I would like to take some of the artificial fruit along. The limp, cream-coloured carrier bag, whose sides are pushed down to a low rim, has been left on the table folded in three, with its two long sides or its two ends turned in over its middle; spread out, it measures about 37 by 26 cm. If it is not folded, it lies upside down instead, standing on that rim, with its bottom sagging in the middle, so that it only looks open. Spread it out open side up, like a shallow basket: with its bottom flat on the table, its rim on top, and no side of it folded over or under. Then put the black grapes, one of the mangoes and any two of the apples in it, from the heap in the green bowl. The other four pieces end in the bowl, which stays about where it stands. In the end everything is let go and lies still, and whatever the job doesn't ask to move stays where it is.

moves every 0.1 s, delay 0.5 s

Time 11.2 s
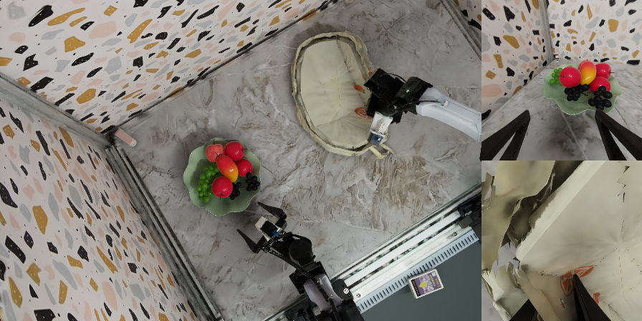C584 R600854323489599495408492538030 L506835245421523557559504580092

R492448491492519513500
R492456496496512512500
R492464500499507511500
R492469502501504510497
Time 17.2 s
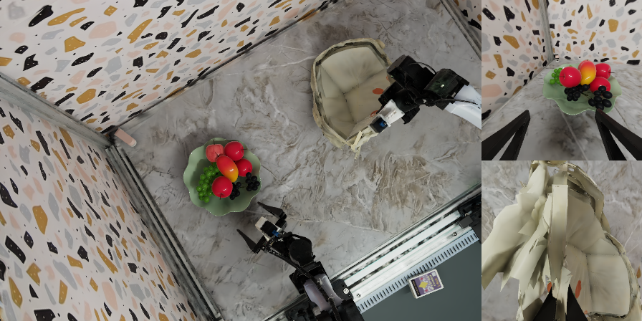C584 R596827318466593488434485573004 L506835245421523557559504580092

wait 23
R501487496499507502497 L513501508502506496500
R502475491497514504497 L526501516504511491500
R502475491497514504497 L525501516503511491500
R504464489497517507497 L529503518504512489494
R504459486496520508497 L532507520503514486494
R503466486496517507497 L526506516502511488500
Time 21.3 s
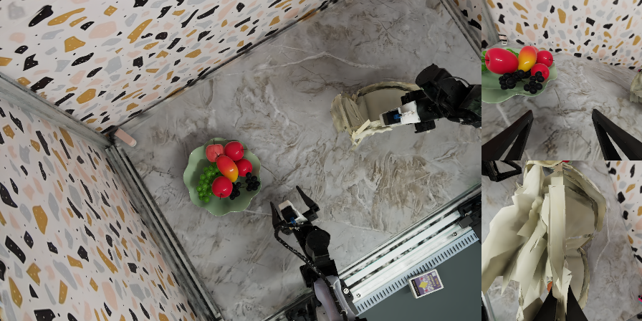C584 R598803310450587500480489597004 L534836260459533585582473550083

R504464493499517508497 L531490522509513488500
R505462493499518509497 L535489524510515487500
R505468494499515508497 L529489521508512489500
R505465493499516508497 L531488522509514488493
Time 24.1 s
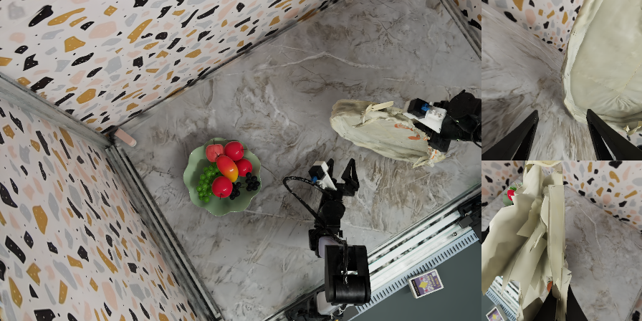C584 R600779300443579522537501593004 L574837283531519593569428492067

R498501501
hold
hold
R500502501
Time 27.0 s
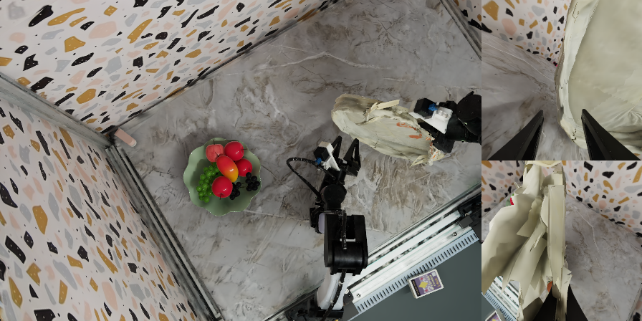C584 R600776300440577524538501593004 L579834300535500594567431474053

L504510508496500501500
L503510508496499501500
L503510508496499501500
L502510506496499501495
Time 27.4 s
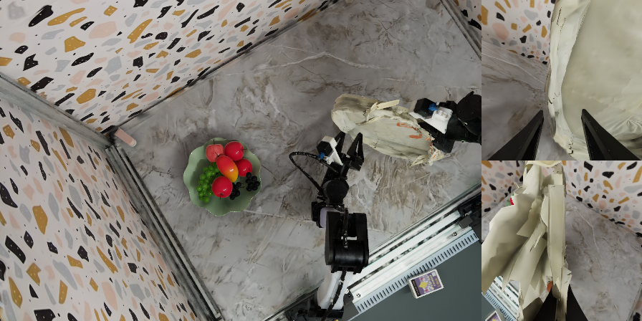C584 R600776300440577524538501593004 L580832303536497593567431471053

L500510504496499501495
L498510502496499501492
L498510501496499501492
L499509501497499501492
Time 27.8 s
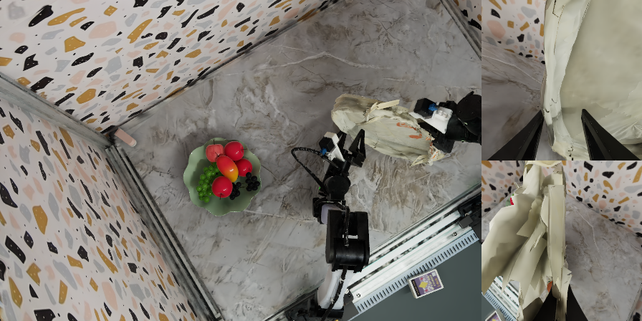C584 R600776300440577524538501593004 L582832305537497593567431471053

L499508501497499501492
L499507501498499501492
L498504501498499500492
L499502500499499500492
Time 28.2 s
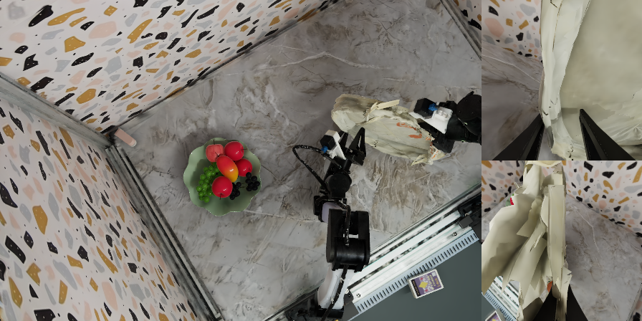C584 R600776300440577524538501593004 L582832306538497593567431471044

L499500500500499500492
L500499500501500500492
L500499500501500500492
L500499499501500500492
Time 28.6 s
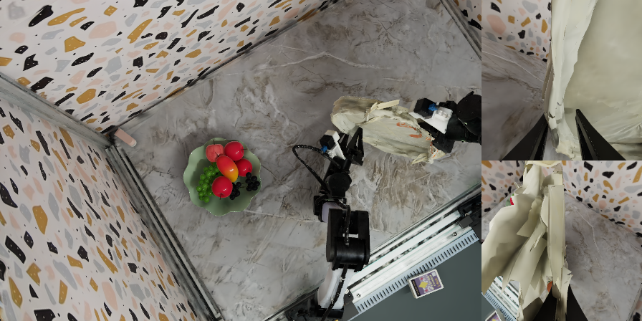C584 R600776300440577524538501593004 L582834306537500593567431473034

L501498499501500500492
L500498499501500500492
L500498499501500500492
L500498499501500500493
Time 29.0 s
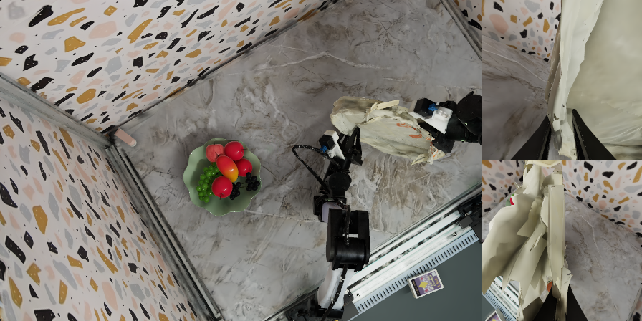C584 R600776300440577524538501593004 L582835306536501593567431474024

L500498499501500500494
L500499499500500500495
L500500500500500500495
L500501500500500500495
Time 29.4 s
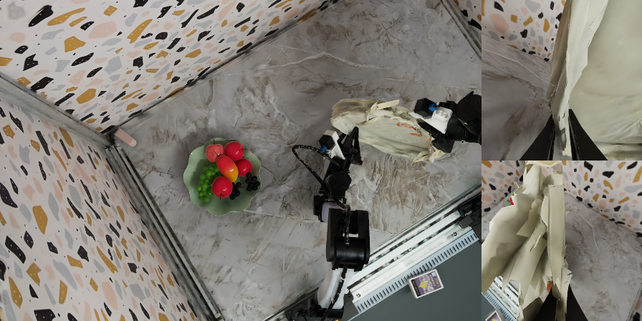C584 R600776300440577524538501593004 L582835306536501593567431474014

hold
L500502500
L500504500
R500498499 L500505500
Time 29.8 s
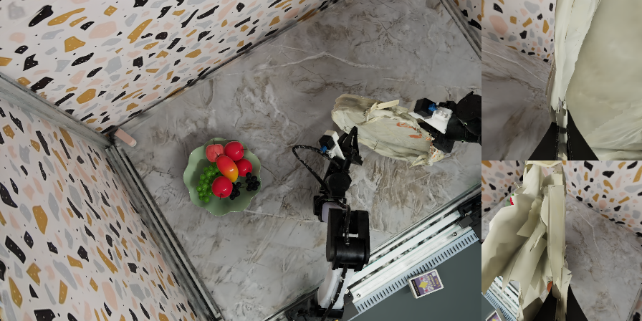C584 R600776300440577524538501593004 L582834306536500593567431474003

R500498500 L500505500498500502506
L500505500
R500498500 L500505500
R500498499 L500505500
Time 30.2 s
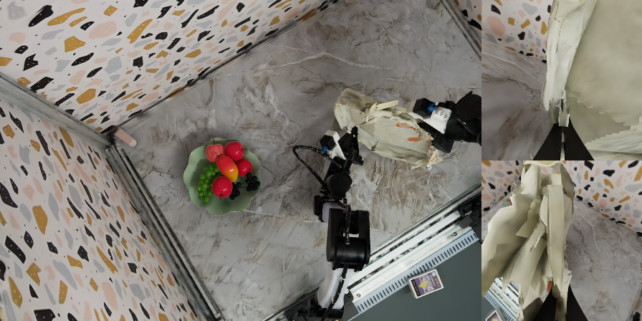C584 R600776300441577524538501593004 L582833306537498593566430472001

R500498500 L500504500
R500498500 L500504500
R500498500 L500504500
R499497500 L500503500
R499497501 L500502500
R499497501
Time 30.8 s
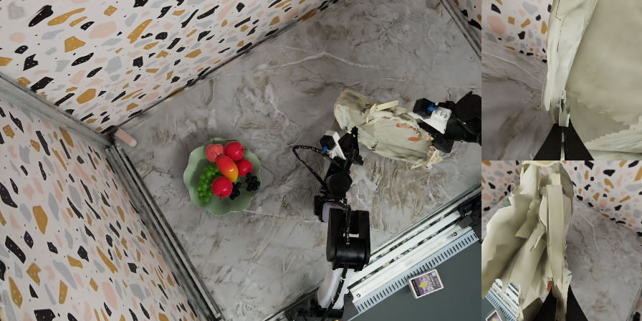C584 R600777300441577523538501593004 L583833306537498593566430473001

R500497501
R500497500
R500497500
R500496500
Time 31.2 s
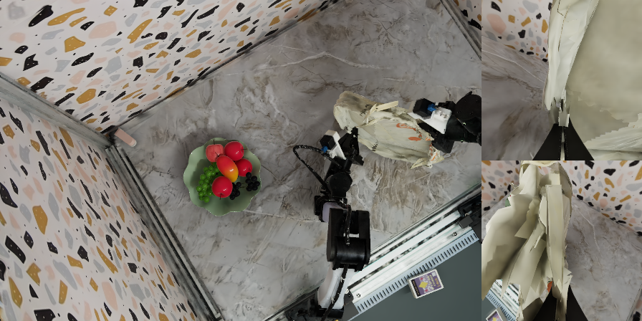C584 R600777300441577523538501593004 L583834306537499593566430473001

R500497500
R499497500
R500497500
R500497500
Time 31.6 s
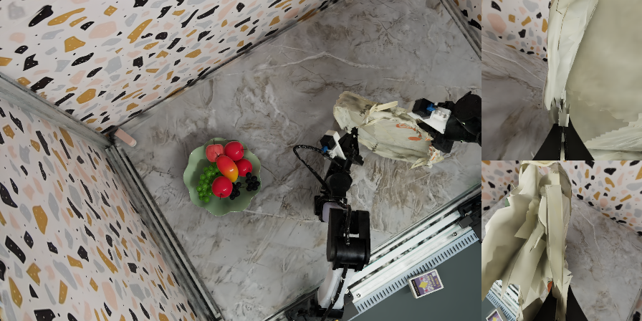C584 R600777300441578523538501593004 L583834306537500593567431473002

R500497500
R500497500
R500497500
R500497500
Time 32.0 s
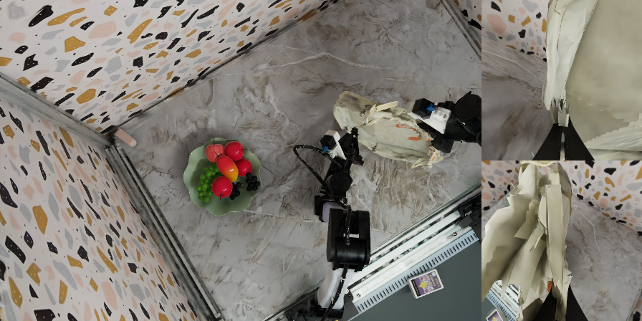C584 R600777300441578523538501593004 L583834306537500593567431473002

R500497500
R500497501
R500497501
R496500503 L493500494493498502500
R493503505501500500497 L486500487486496505500
R490504507 L480501482480495507500
R488505509501501500497 L477502481478494508500
R487509511 L478506482476494507500
R486514512500502498497 L478510480475493507500
R485519513500502498497 L478513478473493508500
R484521514500503498497 L478513478473493508500
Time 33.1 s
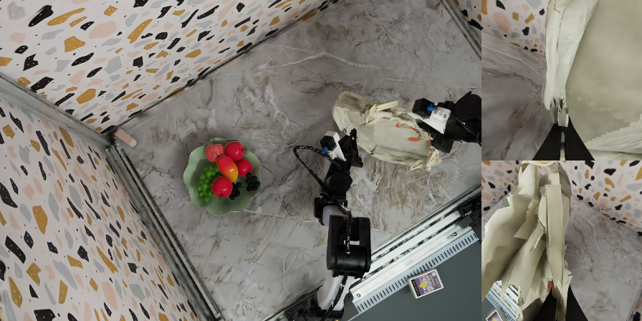C584 R599776300440577523538501593004 L580833303535511593572433481002

R484523514500503499497 L478512478473493509500
R483525515499503499497 L478511478474493509500
R483528515499504500497 L477511477474493510500
R483529515499504501497 L477510476475492510500
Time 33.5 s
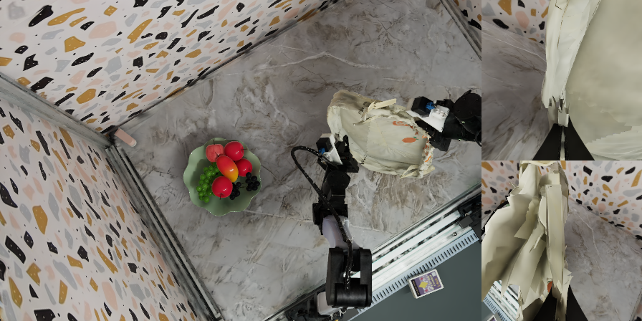C584 R597776302439575524538500593004 L574831297528534590579438499002

R483531515498504502497 L477509476475492510500
R484529514498504503497 L478505476477492510500
R483528514498505505497 L477502477478493510500
R483528513497505506497 L477501477478493511500
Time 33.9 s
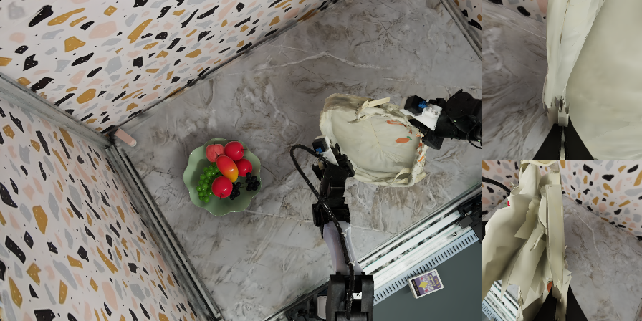C584 R594780303439575525538500592004 L567833292518558580585450517002

R483529512496505507497 L477502476478493511500
R483529511496506509497 L478504478479492510500
R482532511494506510497 L478509478478491509500
R481535511493507510497 L479511478479490508500
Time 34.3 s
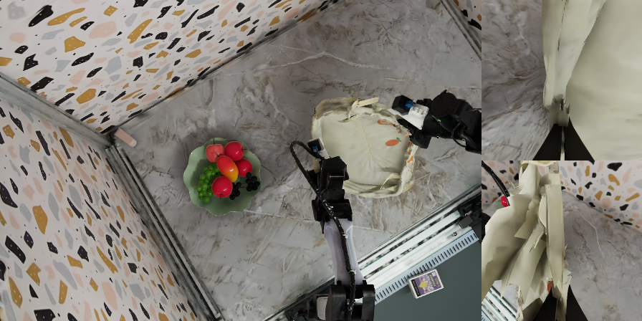C584 R591790305440576524540502592004 L560836285505578563590469531001

R480537511492507511497 L480511480480490508500
R479540511491508511497 L481511480481490508500
R482530513493508510497 L486508486486490505500
R482532514492509510497 L488508487488490505500
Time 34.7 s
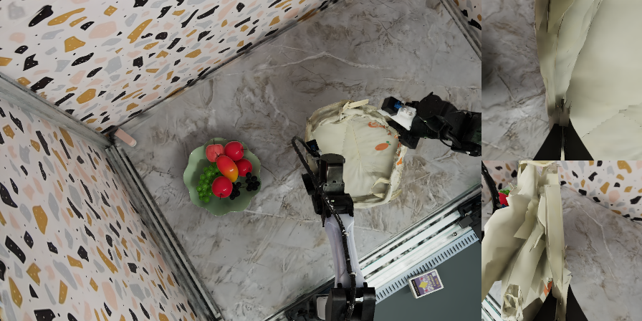C584 R588802305439576522541507591004 L553837278490590543593493535001

R481538515491509510497 L488509488489490505500
R485539516492509507497 L491509490490490504500
R485543516491510507497 L492511490490490504500
R485543515490510508497 L491511490490490504500
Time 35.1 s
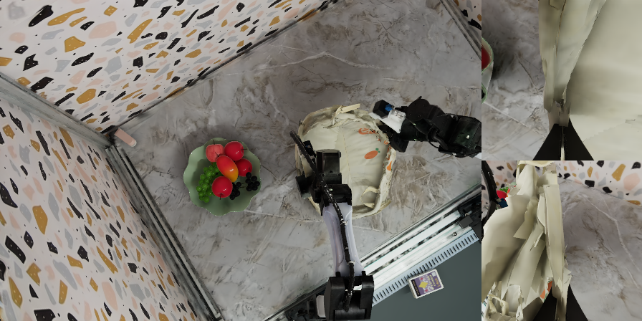C584 R585813304435574516541516590004 L547841272478595523593513536001

R487537515491510507497 L494509493493490503500
R489542515490509506497 L494511492492490504500
R489544514489509507497 L494512493492490504500
R492540514490509506497 L496510494493490503500
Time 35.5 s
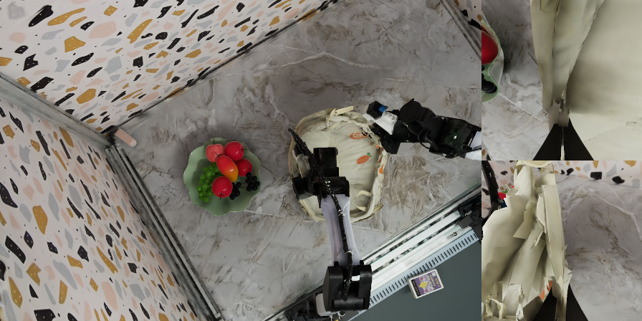C584 R582822303431572511541525588004 L543844269470595510591525534001

R493541513490509505497 L497511494494490503500
R494538513490509505497 L498510495494490504500
R495540513490509505497 L498511496494490504500
R498544514489510504497 L500512496494490504500
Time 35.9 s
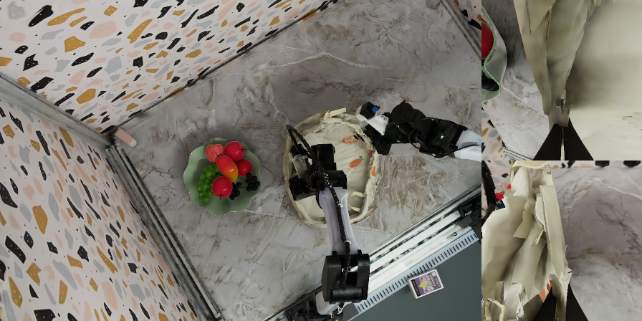C584 R579832302427568506540535584004 L540847266464593499589535531001

R499533513491509503497 L502509497497490503500
R499521511494508502497 L504505498499490501500
R499511512497507502535 L506503499502490500500
R500511512498507501535 L507502500502491499500
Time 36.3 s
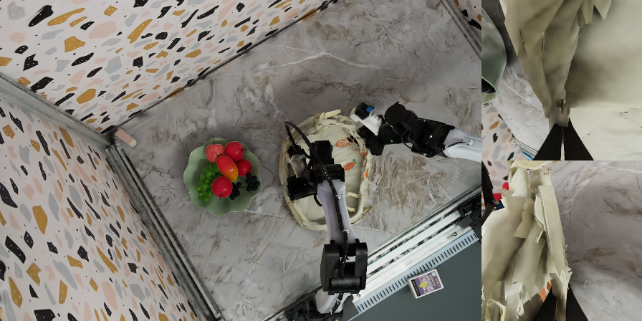C584 R577842302424566502540544580004 L537851265459591489587542527001

R503515509497505498524 L506503501503491499500
R507520502496503495500 L504502504504491501500
R508522498496502494500 L502502506505492501500
R507518497496501495500 L501500506505493502500
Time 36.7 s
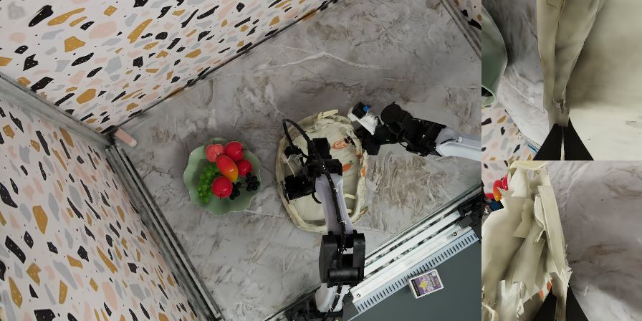C584 R576847303422563501541550576014 L536852264457589484585546526001

R516506497497500496500 L499499504504494502500
R525496497498499497500 L499499504504496501500
R531486497 L499500503502498501500
R531472497 L499500502
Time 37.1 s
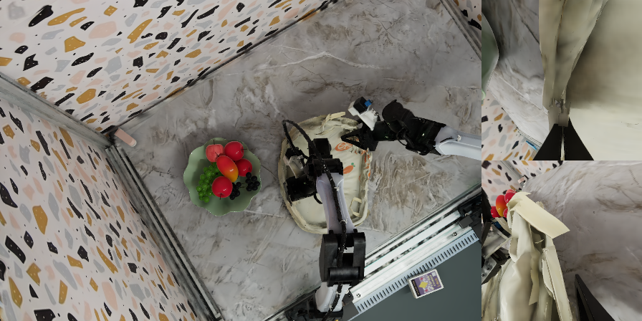C584 R575847307421561505544550574038 L538853263459589481585545528001

R525457494502496503500 L499500502
R521457491502495502500 L499500502
R517465489501495501500
R514472488500495499500
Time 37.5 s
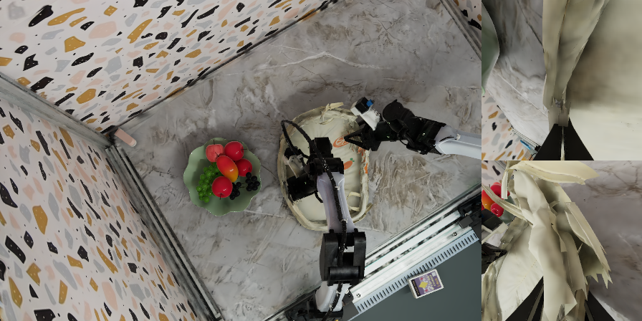C584 R582852307425566505550551570038 L538853264459590482583544533001

R512477489499495499500
R509476490500496500500
R506473493501496501500
R503471494502496502500
